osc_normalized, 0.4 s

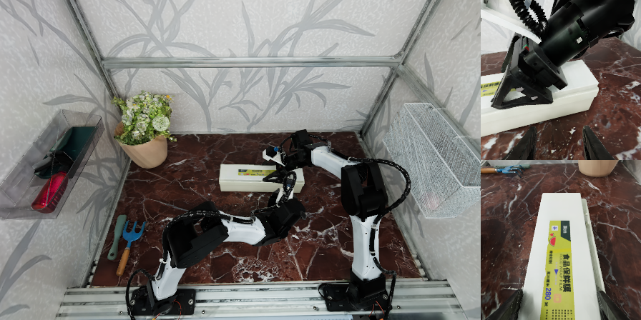R 436 -46 96, 2 84 -54, 100 -4 -2, 73. L 324 -106 116, 90 -26 -34, -28 -96 -1, 44. Camera -142 66 880, 63 -1 -77, -2 -100 0

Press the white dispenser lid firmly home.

[0.006, -0.005, -0.004, -0.009, -0.004, -0.007, -1.00, 0.000, 0.000, 0.000, -0.006, -0.002, -0.002, 0.08]
